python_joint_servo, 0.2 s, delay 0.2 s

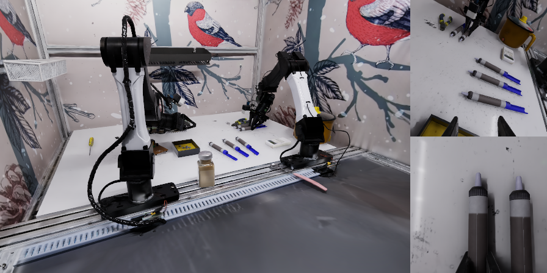R joints -15 129 92 -63 -29 -109, 392 -327 14, 0 52 -86, 100 1 1, 18. L joints -18 93 33 24 59 10, 275 62 111, 12 -94 -32, -90 -24 37, 40. Camera -511 336 390, 85 -37 -37, -40 -92 0
right.servo_j([-0.269, 2.251, 1.609, -1.093, -0.513, -1.902])
right.gripper.move(0.018)
left.servo_j([-0.312, 1.631, 0.576, 0.418, 1.032, 0.172])
left.gripper.move(0.040)

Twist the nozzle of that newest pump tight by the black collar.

right.servo_j([-0.268, 2.251, 1.608, -1.102, -0.506, -1.899])
right.gripper.move(0.030)
